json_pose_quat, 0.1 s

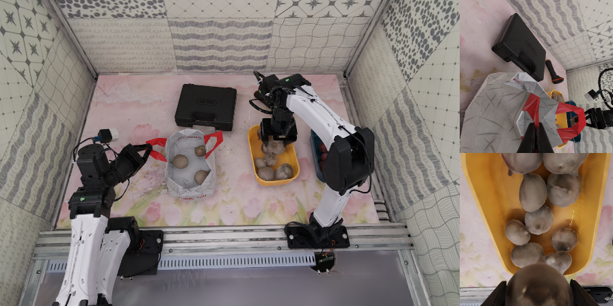R 276 -171 157, -8 -1 -100, -2 -100 1, 59. L 229 229 218, 79 -48 -37, 4 -57 82, 4. Camera -188 4 925, 49 -3 -87, -3 -100 1
{"right": {"position": [0.276, -0.171, 0.157], "rotation": [0.003, 0.999, -0.012, -0.038], "gripper": 0.059}, "left": {"position": [0.229, 0.229, 0.218], "rotation": [0.408, 0.798, 0.221, 0.385], "gripper": 0.004}}

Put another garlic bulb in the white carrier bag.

{"right": {"position": [0.262, -0.153, 0.221], "rotation": [-0.018, 0.997, 0.050, 0.048], "gripper": 0.055}, "left": {"position": [0.229, 0.229, 0.217], "gripper": 0.000}}
